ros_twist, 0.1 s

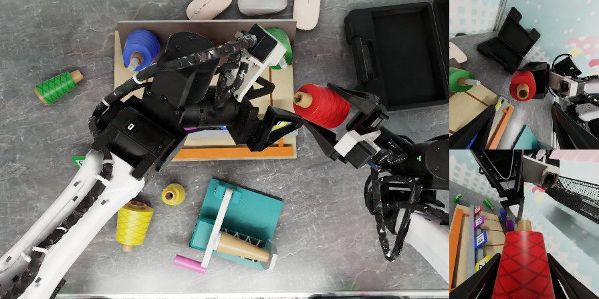R 405 -184 182, 57 83 0, 67 -45 59, 67. L 397 -106 222, 13 -91 -40, -74 -36 57, 85. Camera 278 -4 719, 10 -3 -99, 0 -100 3

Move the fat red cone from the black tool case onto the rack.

right_twist: {linear: {x: 0.000, y: 0.000, z: 0.000}, angular: {x: -0.01, y: -0.03, z: -0.01}}
right_gripper: {position: 0.026}
left_twist: {linear: {x: 0.000, y: 0.000, z: 0.000}, angular: {x: 0.00, y: 0.00, z: 0.00}}
left_gripper: {position: 0.086}
